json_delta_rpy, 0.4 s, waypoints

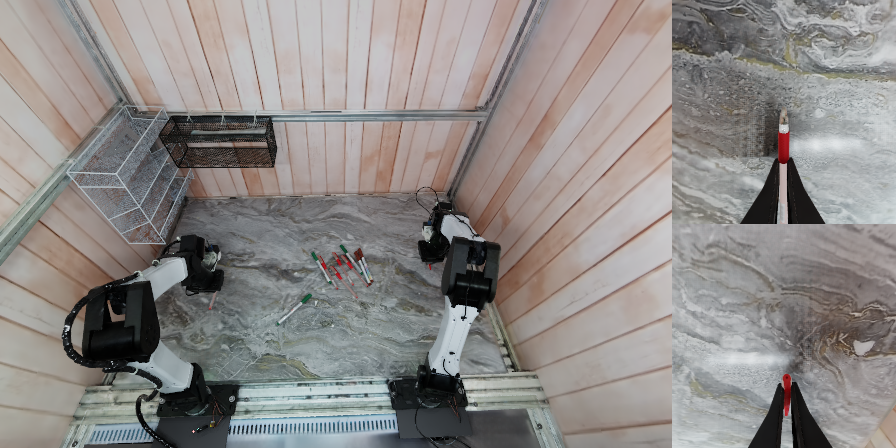R 396 -397 28, 5 -2 -100, -1 -100 2, 9. L 322 330 25, 23 -3 -97, -5 -100 2, 9. Camera -122 -56 889, 63 -2 -78, -3 -100 0

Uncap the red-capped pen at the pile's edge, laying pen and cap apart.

{"right": {"position": {"x": -13.1, "y": 4.4, "z": -9.4}, "rotation": {"roll": 1.0, "pitch": 3.8, "yaw": 0.6}, "grip": 0.00}, "left": {"position": {"x": 7.2, "y": 6.8, "z": -8.8}, "rotation": {"roll": 0.9, "pitch": -0.7, "yaw": 2.1}, "grip": 0.00}}
